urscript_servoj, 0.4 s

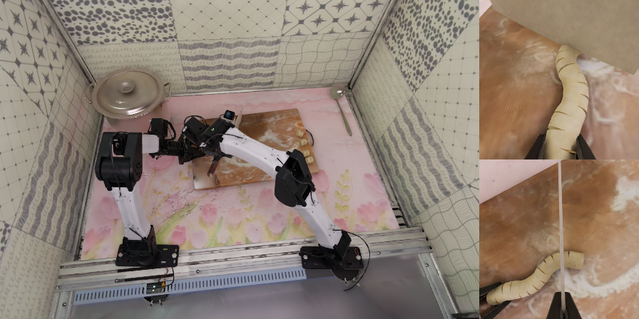R joints 56 135 130 -71 37 72, 365 58 126, 58 -18 -79, -34 -94 -3, 3. L joints -1 116 60 -11 57 62, 389 155 34, 21 -85 -48, -97 -25 1, 25. Camera -185 20 944, 51 -1 -86, 1 -100 2
servoj([0.9721, 2.3563, 2.2620, -1.2466, 0.6420, 1.2597]) # right
rq_move(246) # right
servoj([-0.0171, 2.0178, 1.0543, -0.1864, 0.9927, 1.0764]) # left
rq_move(184) # left

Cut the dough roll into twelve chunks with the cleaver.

servoj([0.9821, 2.3695, 2.2563, -1.2755, 0.7008, 1.2595]) # right
rq_move(255) # right
rq_move(185) # left
